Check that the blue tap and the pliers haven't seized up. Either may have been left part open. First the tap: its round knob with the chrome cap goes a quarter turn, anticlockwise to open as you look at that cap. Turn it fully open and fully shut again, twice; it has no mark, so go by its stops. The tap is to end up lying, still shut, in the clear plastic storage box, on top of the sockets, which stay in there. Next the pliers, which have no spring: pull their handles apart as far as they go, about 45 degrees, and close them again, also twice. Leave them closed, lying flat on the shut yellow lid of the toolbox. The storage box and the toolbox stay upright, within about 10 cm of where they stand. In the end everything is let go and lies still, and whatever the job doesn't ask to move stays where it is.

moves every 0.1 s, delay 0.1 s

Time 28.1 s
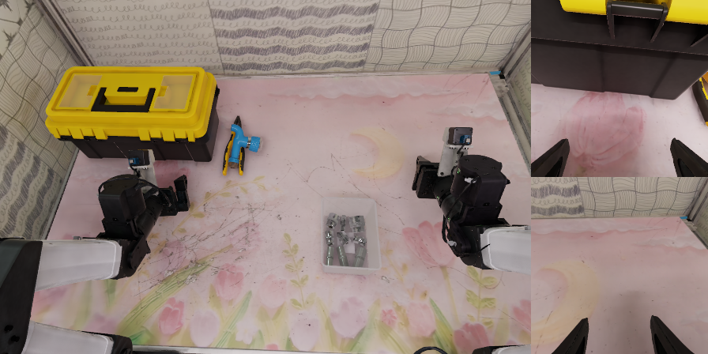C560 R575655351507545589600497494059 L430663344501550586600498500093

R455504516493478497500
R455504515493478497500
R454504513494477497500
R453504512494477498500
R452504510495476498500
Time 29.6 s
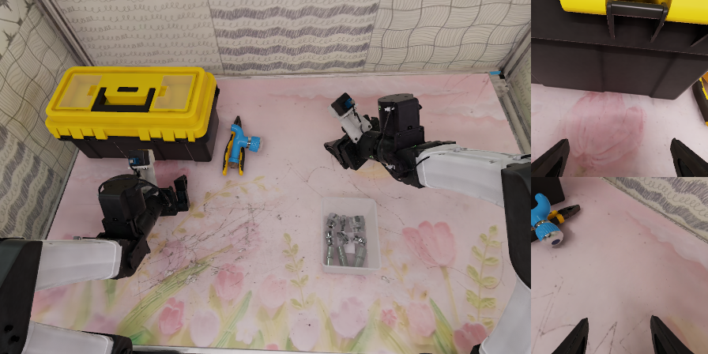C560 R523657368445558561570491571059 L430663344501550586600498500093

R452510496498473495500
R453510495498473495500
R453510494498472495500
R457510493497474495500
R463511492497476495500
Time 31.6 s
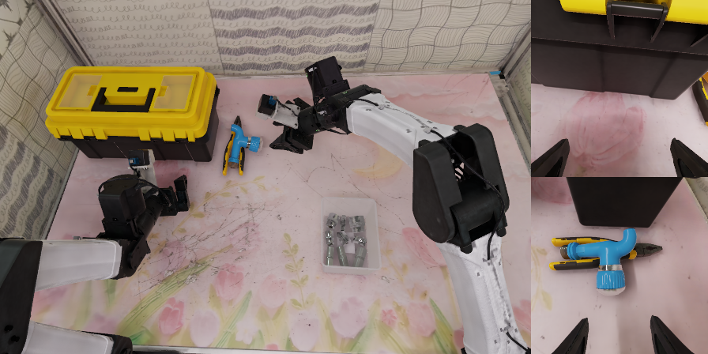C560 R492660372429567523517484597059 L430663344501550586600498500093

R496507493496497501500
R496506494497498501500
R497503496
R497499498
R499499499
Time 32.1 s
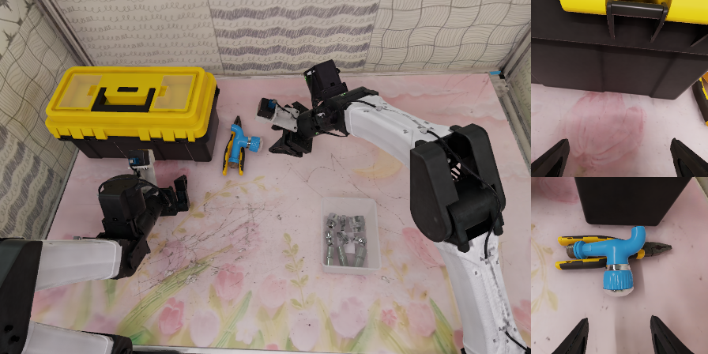C560 R491662370428567520515487598059 L430663344501550586600498500093

hold
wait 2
R493502502501500501500
R484504504501500503500
R478509505501500504500
R476512506501500504500
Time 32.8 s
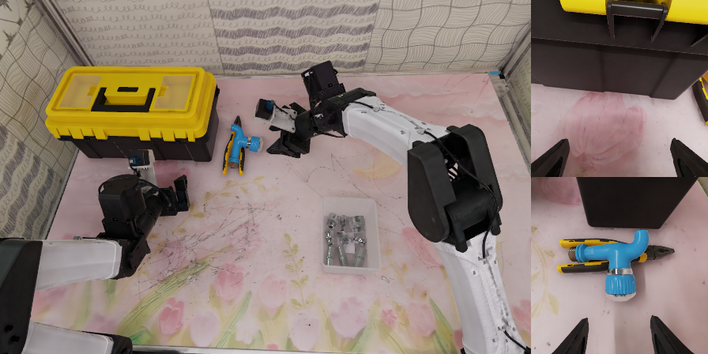C560 R487664371427566519514487598059 L430663344501550586600498500093

R483508506501500503500
R486505508502501503500
R489501509502502502500
R488501509502502502500
R490501507
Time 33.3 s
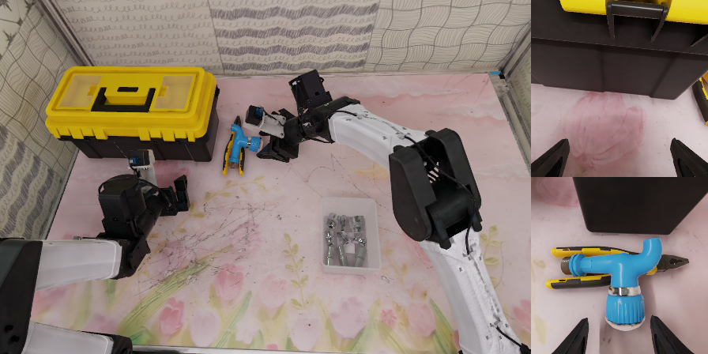C560 R482668371426564518513487598059 L430663344501550586600498500093

R492503506
R493504506
R493504507
R492504508
R492504507
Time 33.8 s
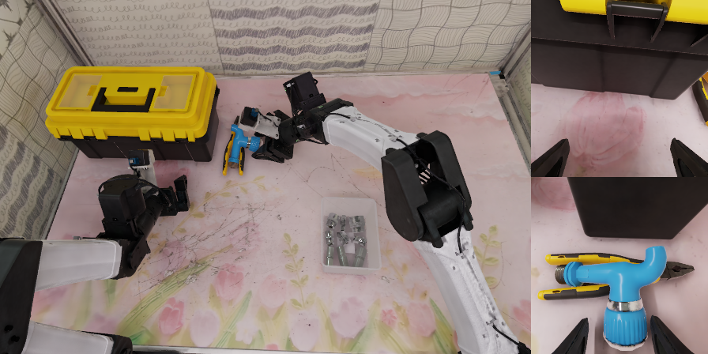C560 R479670372425564518513488598059 L430663344501550586600498500093

R494502507
R497501506
R499500507502503500500
R500499507502503500500
R500499507502503500500
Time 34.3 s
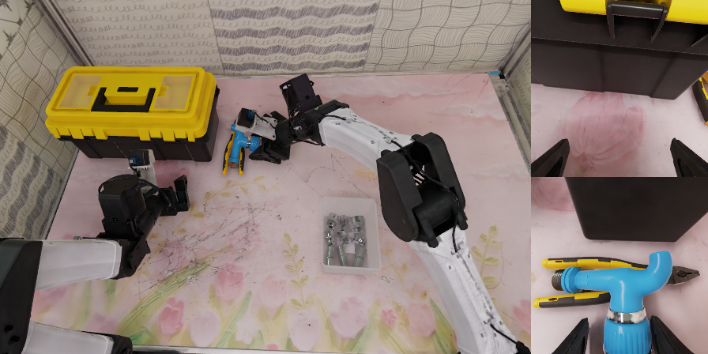C560 R478670372425563517512488598059 L430663344501550586600498500093

R500500506
R500501506
R500501504
R501502502
R500501501
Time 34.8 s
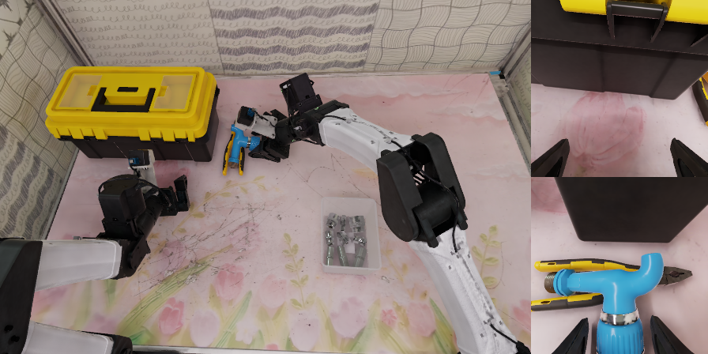C560 R478670374425563520515486598059 L430663344501550586600498500093

hold
hold
R500502499
hold
hold
hold
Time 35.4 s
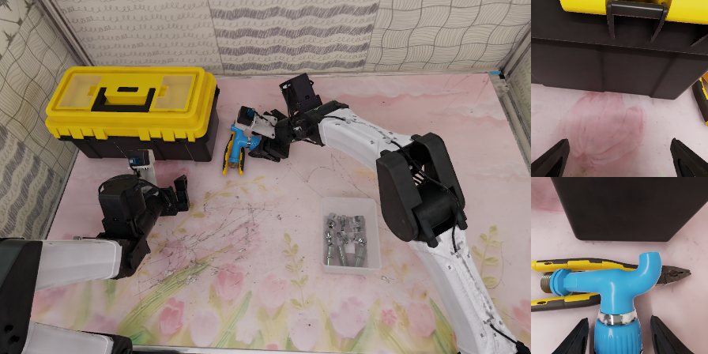C560 R478670374425563521515486598059 L430663344501550586600498500093

hold
hold
R500500499500499500460
R500499499500499500460
R500500499500499500460
R500500499500499500464
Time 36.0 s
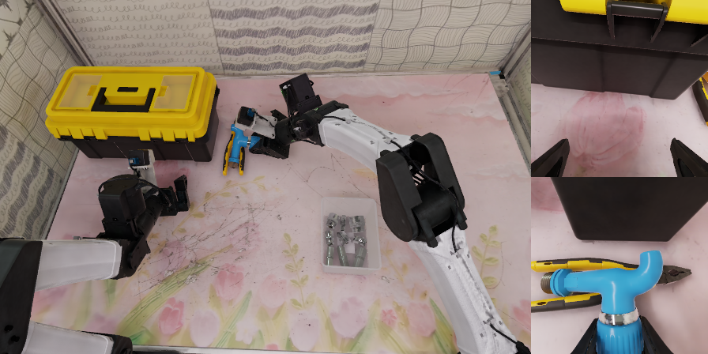C560 R478671374425563521515486598037 L430663344501550586600498500093

R500499499500499500464
R500500499500499500464
R500481499 L509484498498507499460
R500462499 L518469495496513498460
R500445499 L528456494495520497478
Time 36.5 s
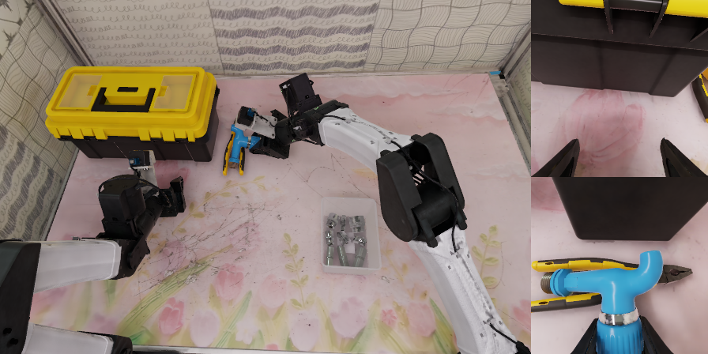C560 R478669373426564519515488598037 L431661343504553585600497497054

R500433498 L535453493494523496500
R503440489505499504490 L538468487489525497500
R506447480508498506490 L539480481485525497500
R505455480509497507490 L533489481487521498500
R502442480517496512490 L536481481488521497500
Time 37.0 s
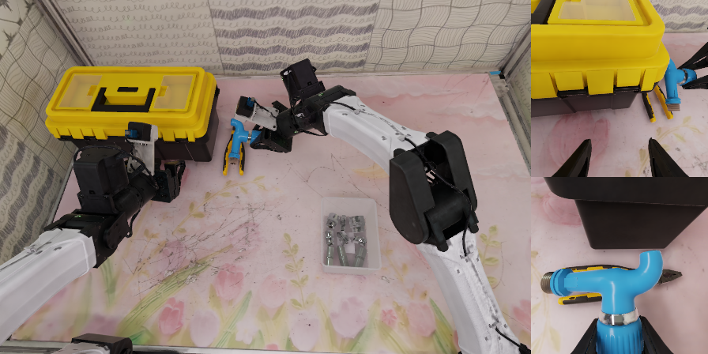C560 R481661368427566517514490599037 L442643342527555579596492473053

R501431479523495516490 L539472481489523497500
R505419469526494519490 L543461482490525496500
R498421483524495518490 L531470485493519496500
R497414483526495520490 L531475481492520496500
R501416478527496521490 L533479478489521496500
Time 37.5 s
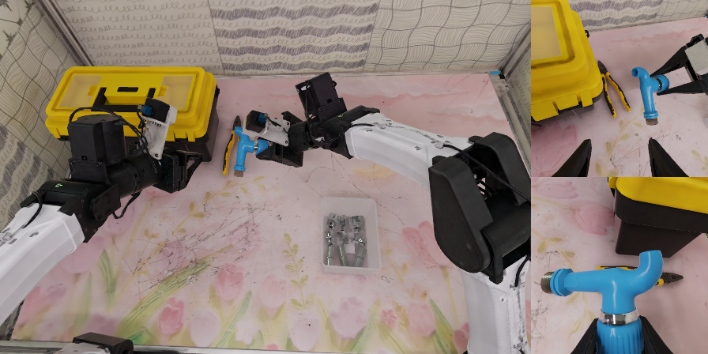C560 R483648358420555525512475596037 L453632339546561565587485453053

R508421464526496521490 L540469479490525496500
R504430474522497518490 L531476484493519496500
R501432482522498519490 L527481483492518496500
R501441486520499518490 L523485482490516497500
R505452482517500516490 L524480485491517497500
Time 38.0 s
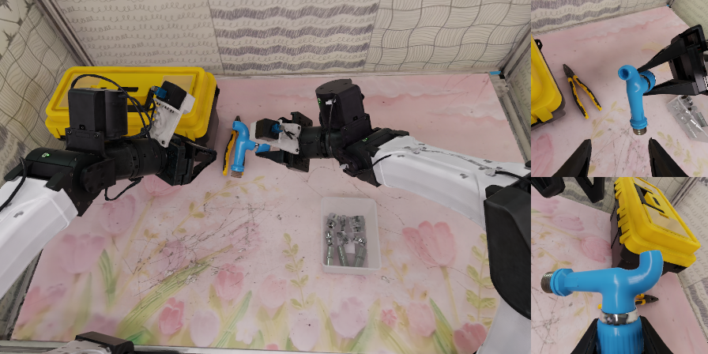C560 R486635347413538531514458590037 L464622335560564548574478437053

R503454485515499514490 L520482487494514497500
R502457487515500514490 L516485486494513497500
R503461489515500514490 L514489486494511497500
R504467488514500513490 L514488488495511497500
R503468490513501512490 L513488489496510497500
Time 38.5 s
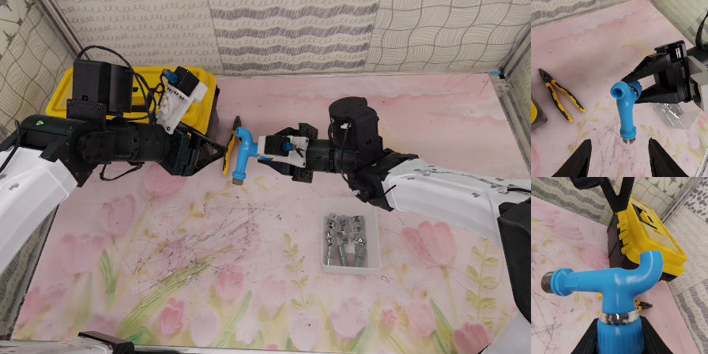C560 R487634342410529534517452586037 L469616333566565537566473430053

R503466491512501511490 L512488490496509497500
R503464492512501511490 L511489491497509497500
R504464493512501511490 L511489491497509497500
R504466493512501511490 L511489491497508497500
R504467494511501510490 L510491492497507497500
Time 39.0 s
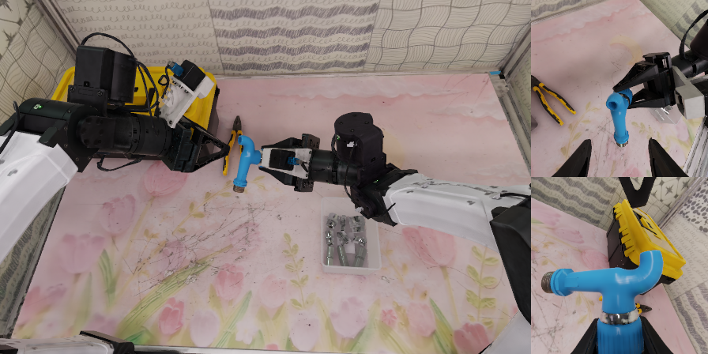C560 R487635339409523535519448583037 L471613332570565530560470426053

R503466496510501509490 L508493493498506497500
R502466497509501508490 L506495494498504498500
R502467497507501507490 L505495495499504498500
R503469497507501507490 L505494495499503498500
R503470497506501507490 L505494496500503498500
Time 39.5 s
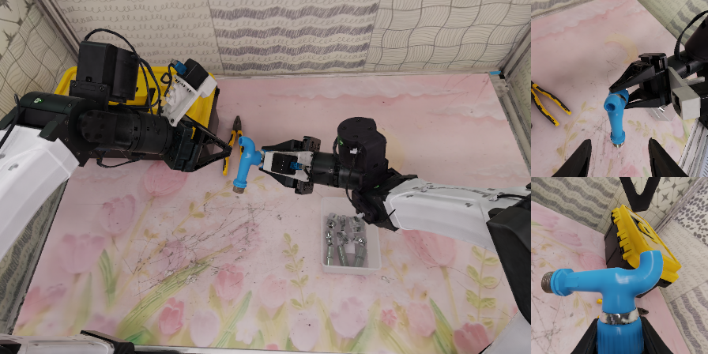C560 R487633339409520536520446581037 L472613331571565528558469425053

R503472498506501506490 L504495497500503498500
R502480499504501504490 L503497497
R501492500 L501499499
L501500499
R500506501
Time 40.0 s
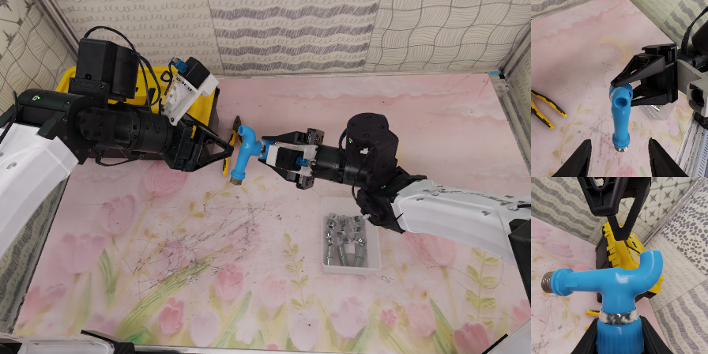C560 R488625338408512537524442578037 L473611330572564525556468423053

R500506501
R500505501
R500505501
R500505501
R500505501
R500505500
R500505500
R500504500
R500504500 L505503503501499500500
R499504500 L511505504501498499500
R499503500 L516511507502498499500
R500503500 L516517509501496500500
R500502501 L513519511501496500500
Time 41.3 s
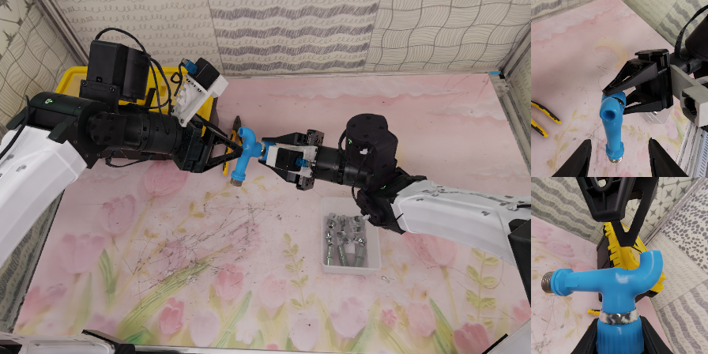C560 R488625338408512537523442578037 L478613330574562525553468422053

R500502501 L511517513501495501500
R500502501 L508517513500495501500
L505513511500496501500
L503512509500496501500
L502512508500496501500
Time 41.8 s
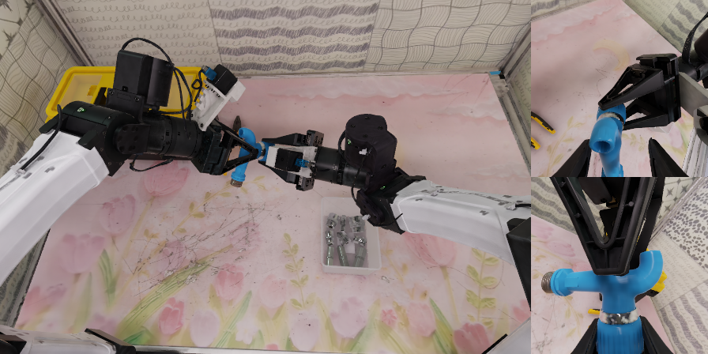C560 R488626338408513537523443578037 L483616332574562526554468422053

L503513507500497501500
L504514507499497502500
L504515507499497502500
L503514506499497502500
L500511505499497501500
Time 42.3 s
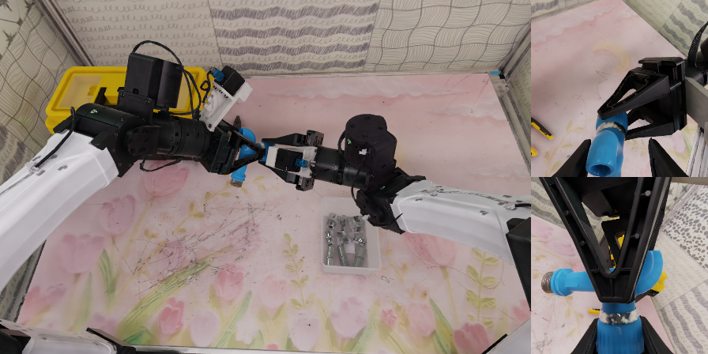C560 R488626338408513537523443579037 L485619333574562526554469422053

L498509505499497501500
L497509504499497501500
L497509503499497502500
L497509503499497502500
L497508503499497502500
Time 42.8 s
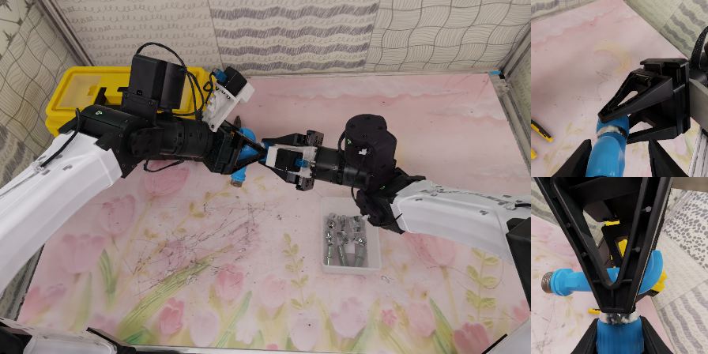C560 R488626338408513537523443579037 L485620334574562527555469423053

L498505502
L499502501
hold
hold
hold
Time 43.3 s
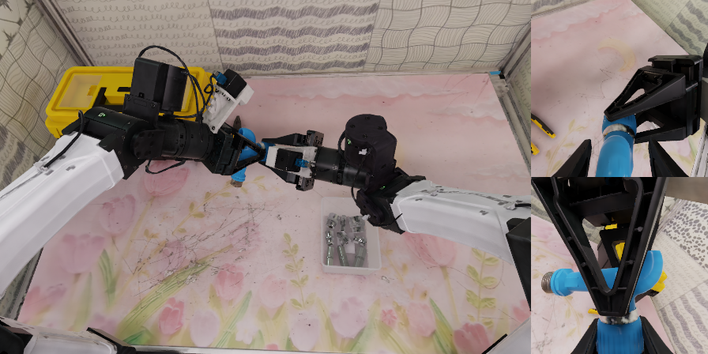C560 R488626338408513537523442578037 L485621335572563529557469424053

hold
L500501499
L499503498
L500503498500501500460
L500501498500501499460
L500497499501500499466
L500497499501501499473
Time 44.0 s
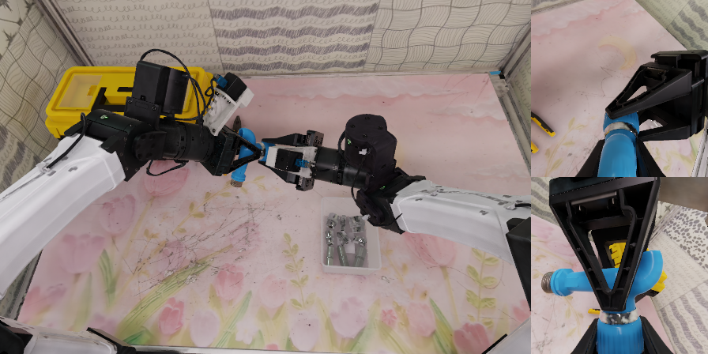C560 R488626338408513537523442578037 L485623334572564528557469424028

L500497499501501499473
L500497499501501499473
L500497499
L501497499
L501497499
L501497499
L501497499
L501497499
L501497498
L501497499
L501497499
L501497499
L501497499
L501497499
L501497499
R500499500500500500508 L501497499
L501497499
L501497499
L501498499
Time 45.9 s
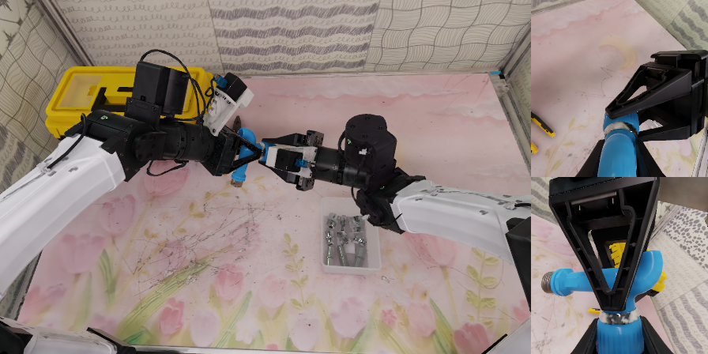C560 R488626338408513537523442578037 L485623334572563528557469424028

L501498499
L501498499
L501498499488490494490
L501498499475479488490
L500499499459465481490
L500499499448456477490
L501499500441450474490
L501499501438447473490
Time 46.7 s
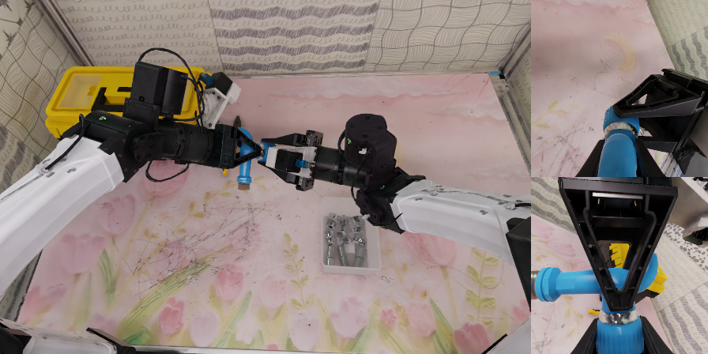C560 R487626337407513536522442578037 L485622334572563528569435468028

L501499501436445472490
L500499501435444472490
L500499502440448475490
L500499502445452477490
L500500502457463482490
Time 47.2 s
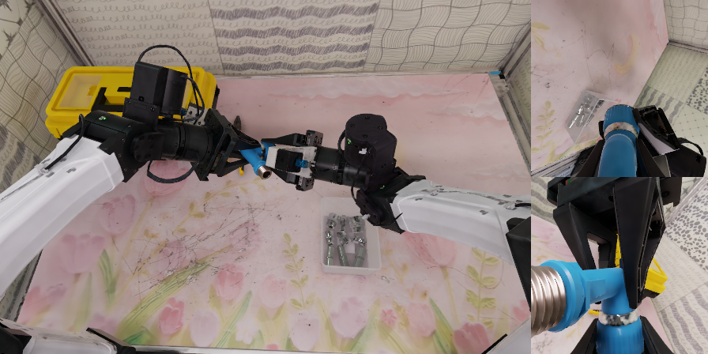C560 R487626337407513536522442579037 L485622334573563527541428556028

L500500502468471487490
L499500502477479491490
R500500501503501499500 L499500502482483494490
R500500500503500499500 L498501503487487496490
R501500500503500499500 L498501503490490497490
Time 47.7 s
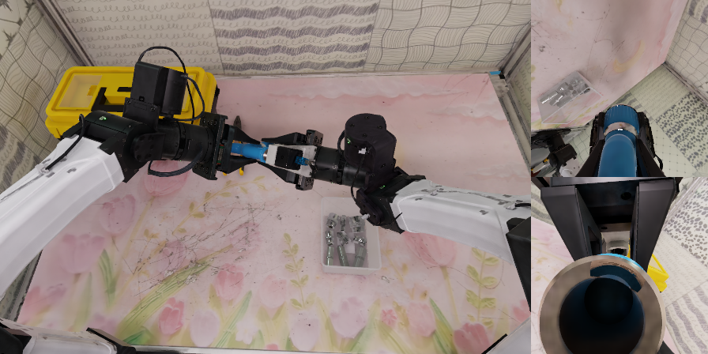C560 R487626338408513536524445580038 L486621333574562526522441577028

L498501503492491498490
L497502503494492499490
L497502503495494500490
L497502503497495501490
L497502502498497501490
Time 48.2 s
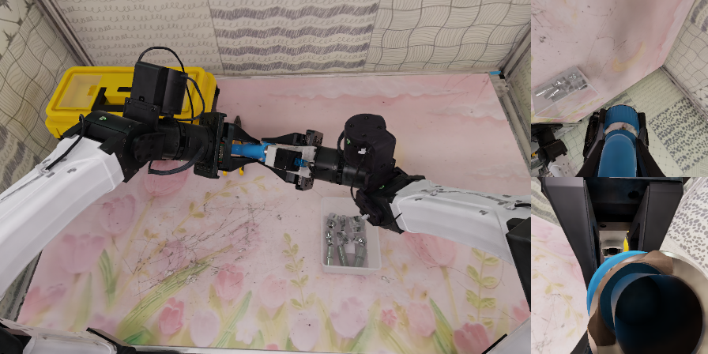C560 R487626338408513537523442578038 L486621334574562526516445582028

L497502502499498502490
L497502502
L498502502
L498502502
L497502502
L498502502
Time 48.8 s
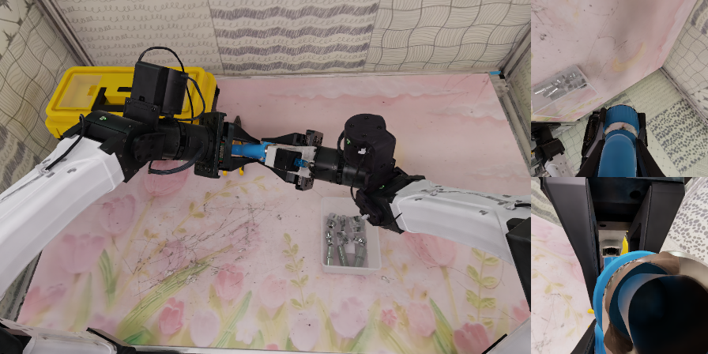C560 R487626338408513537523442578037 L486621334574562527516446583028

L498502501
L499502501
L499502501
L499502501
L499502501
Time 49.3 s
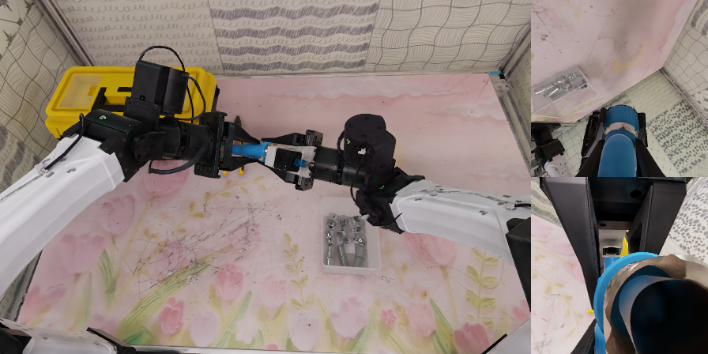C560 R487626338408513537523442578037 L486621333573563527516446583028

hold
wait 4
L500501501513510506490
L500501501526521511490
L500501501540533517490
L500501502550542521490
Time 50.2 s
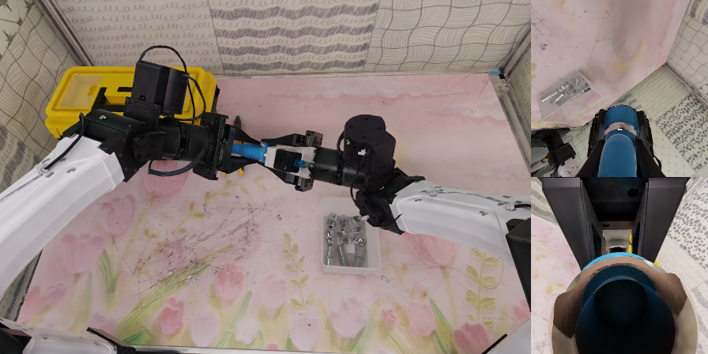C560 R487626338408513537523442578037 L486621333573563526531435569028

L500501502556547524490
L500501502560550525490
L500500502561551525490
L501500502562552526490
L501500502558548524490
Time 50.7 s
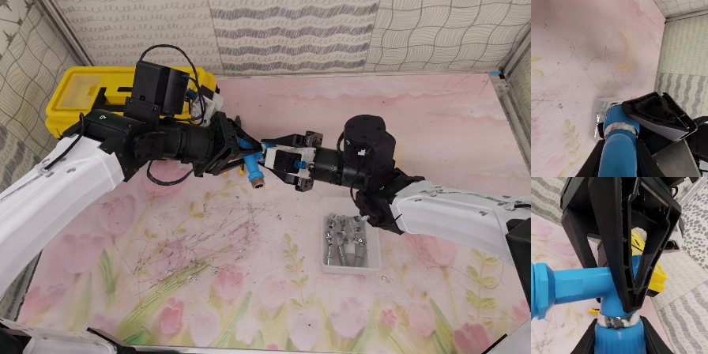C560 R487626338408513537523442578037 L485622333572564527568428487028

L501500502553544522490
L501500502541534516490
L501500502531525512490
L501500502522517508490
L501500502516513506490
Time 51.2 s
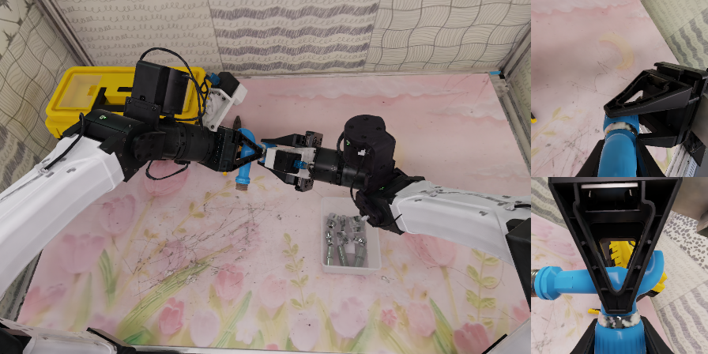C560 R487626338408513537523441578038 L485622333573563527562456435028

L500500502499498499490
L500500502483484492490
L500500502465469484490
L501500502452458479490
L501500503445451475490
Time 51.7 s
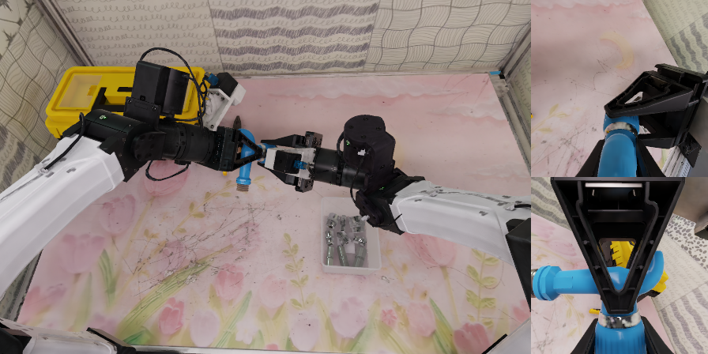C560 R487626337408514536522442578037 L485622333573563526568440457028

L501500503441448474490
R500499502 L501499504439446473490
R500499502 L501499503438445472490
R500499502 L501499503443449474490
R500499502 L501500503448453477490
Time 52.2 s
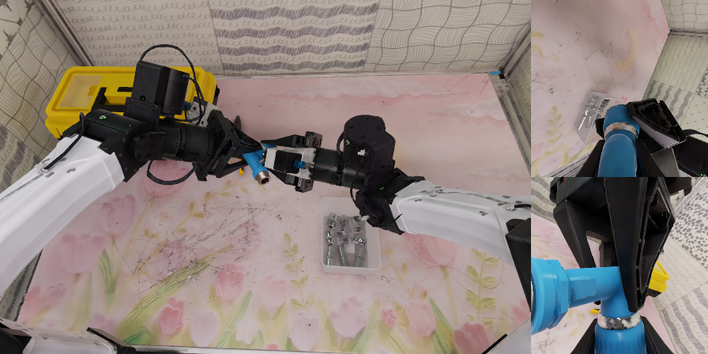C560 R487627337408514536522443579037 L486621332573563526548426547028

R500499502 L500500504460464482490
L500500504471473487490
L500500504481481491490
R500499501503500500500 L500500504486485493490
R500498501504500500500 L499500504502499500490
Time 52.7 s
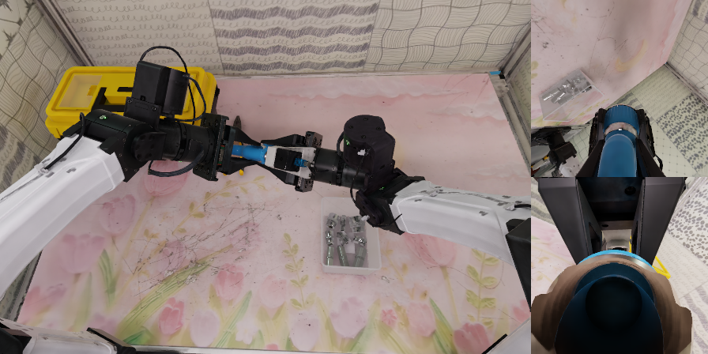C560 R487627337408514536523445580038 L486621332573563525521444580028

R500499501503500500500 L499500504518513507490
R500499501503500500500 L499500504535527514490
L499501503547538520490
L499502502555545523490
L499502502559548525490
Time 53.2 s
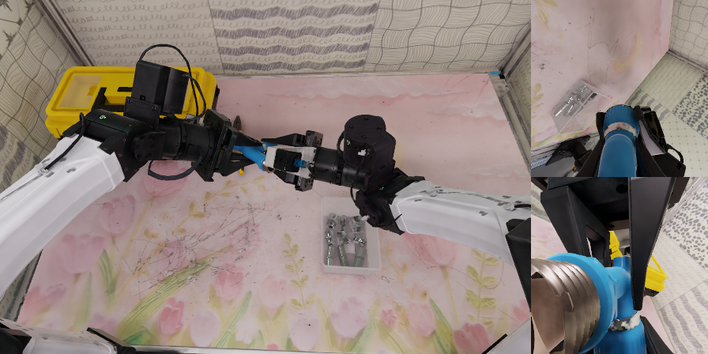C560 R487626338408513537524442578037 L486621333573563526548425545028

L499502502560550526490
L499502502561551526490
L500501502557547524490
L500502502552543522490
L500502501541534517490
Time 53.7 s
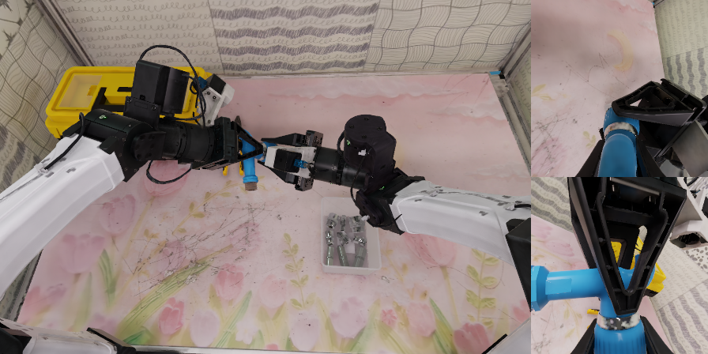C560 R487626338408513537524442578037 L486621333573563527568439458028

R499501499 L500502501531526513490
R499502499 L500502501520516508490
R499502499 L499503501513510506490
R499503498 L499504501509507504490
R499503498 L499504501506504503490
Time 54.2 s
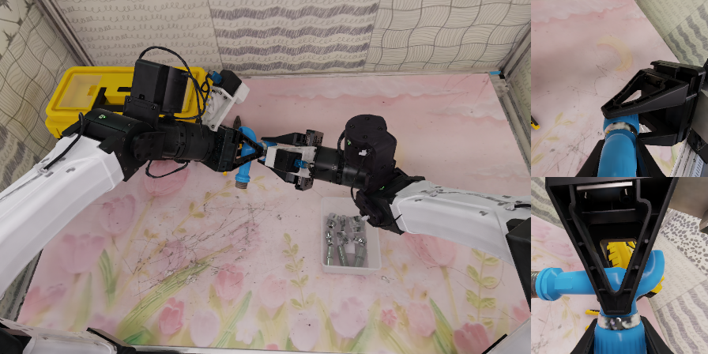C560 R487625338408512538524441577038 L486621333573562527561458433028

R499503498 L499504500504503502490
R499503498 L499504501503502502490
R499503499 L499504500502501501490
R499503499 L500503500
R499503499 L500503500
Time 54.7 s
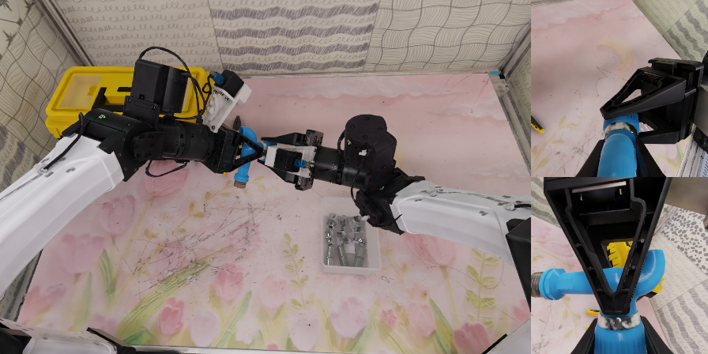C560 R487625338408512538524442577037 L486621333573562527559461430028

R499502499 L500503500
L500502500
hold
hold
hold
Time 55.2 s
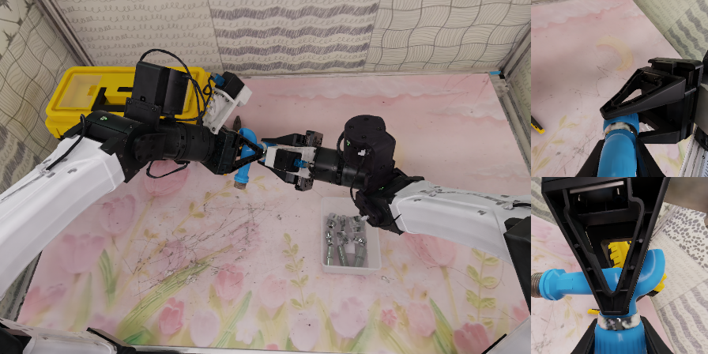C560 R487626338408513537524442578037 L486622333573562527559461430028

L500500500500500500519
L500499500500500500519
L500499500500500500517
R501499502 L502498498
R501499503 L503497497
R501499503 L503497497
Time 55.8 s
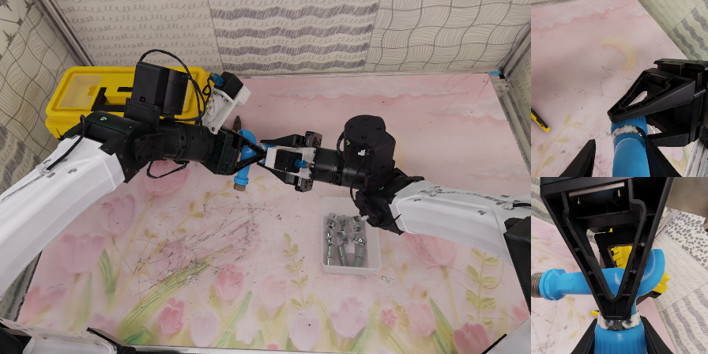C560 R487626337407513535523443579037 L485622334572563529561463430046

R501499502502502499490 L494486494
R501499503 L486474490
R501499503 L485472490
R502499502 L481466488
L479467484
R513496495495502494490 L482470490495496496500
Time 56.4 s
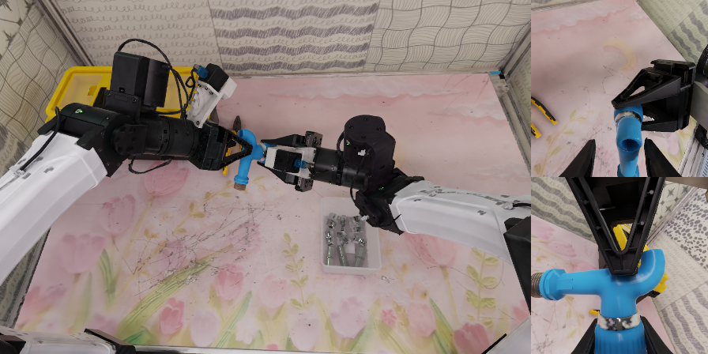C560 R487626338408513536523442578037 L478616333571563530562462431046

R524492489489504488490 L486472497490490494500
R534495484485505483490 L491473503487486492494
R539501482484506481490 L492475506484483490494
R540515483481506479490 L491477509482481490500
R540528481478506477490 L491479510481480489500
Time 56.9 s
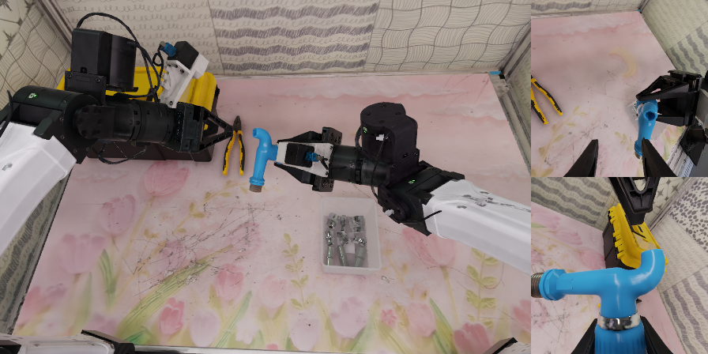C560 R498623333414532540520450584037 L473605335571561536569452446041

R540531479477506477490 L491480511480479489500
R540527477478506477490 L490479511480479489500
R540521477479506478490 L490478513480479490500
R540518476479506478490 L489478514480478490500
R539519476479506478490 L492488509484484493500
